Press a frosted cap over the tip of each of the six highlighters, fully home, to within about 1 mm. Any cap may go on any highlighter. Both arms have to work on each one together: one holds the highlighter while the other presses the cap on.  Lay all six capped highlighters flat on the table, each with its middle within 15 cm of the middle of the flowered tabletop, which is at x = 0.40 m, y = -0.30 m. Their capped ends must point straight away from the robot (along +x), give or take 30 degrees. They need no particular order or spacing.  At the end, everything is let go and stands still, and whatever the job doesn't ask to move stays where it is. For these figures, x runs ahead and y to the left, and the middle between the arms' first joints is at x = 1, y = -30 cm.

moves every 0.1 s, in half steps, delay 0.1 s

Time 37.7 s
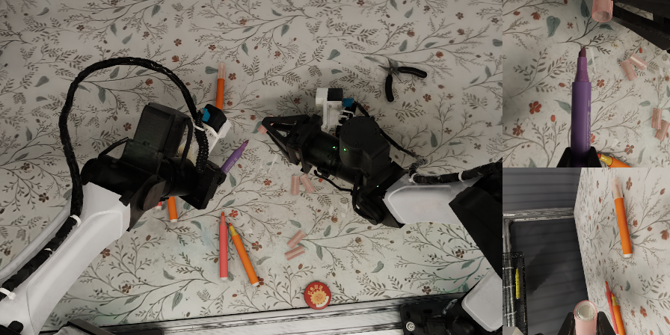C573 R505686327418526551521596484014 L487689302550583526579470446014

R507506495 L514484495503512494490
R508506495 L512484497503510494490
R507506493 L512484497503508494490
R505504492 L512484497505508494490
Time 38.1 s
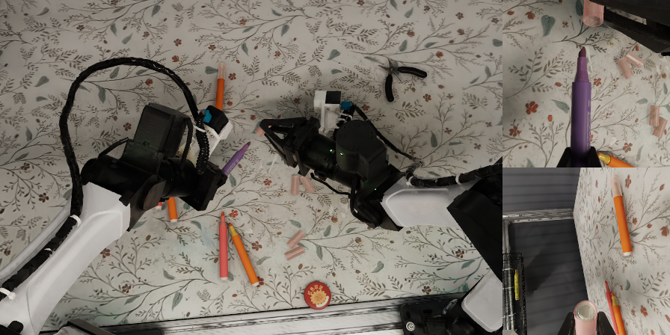C573 R505687326419527552521596483014 L488689302551583524577469444014

R500500496 L510484499505508494490
R498496498 L508486501504506496490
L508486503
L504488504
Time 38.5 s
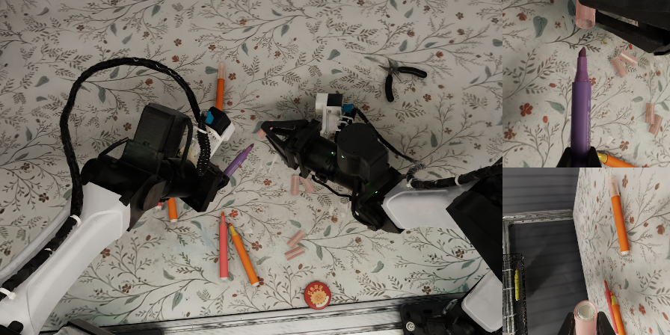C573 R506687326419527553521596483014 L489689301553582523575468442014

L504490504
L500494502
L500496502
L500496502
hold
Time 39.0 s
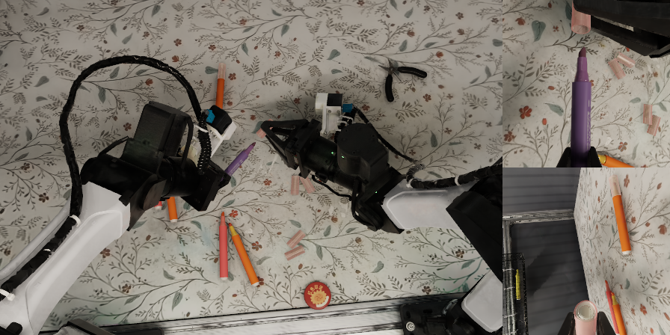C573 R506687326419526553520596483014 L489688301553581523574468441014

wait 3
R495504493 L496500504502498502490
R487506487498500498490 L493502505502496504490
R483506482 L493502505502496504490
R485504485500500498490 L493504505502496504490
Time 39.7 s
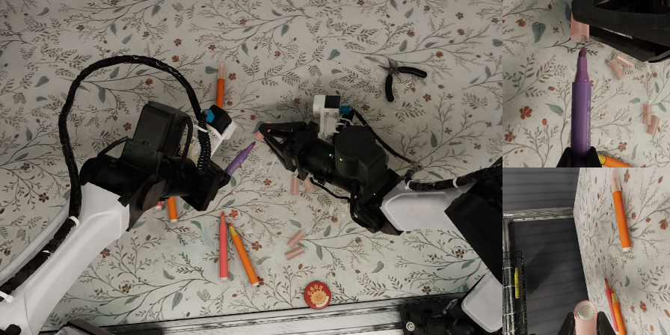C573 R504687324419526552521596484014 L489687301553581524574468441014

R489504487 L495502506
R487504487500500496490 L498502504
R485504485 L497500506
R485504485 L499498506
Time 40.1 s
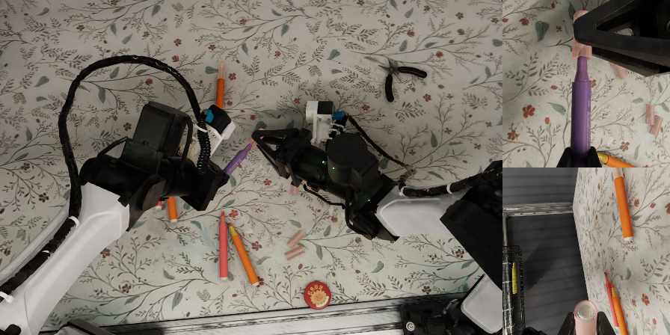C573 R501687321418527551522596484014 L488688302552582524575469442014

R480504474498496498490 L505490516508498497490
R475504466498490500490 L512480527512500495490
R459502438496476502490 L522460546525500488490
R443502413496462502490 L534440565536500481490
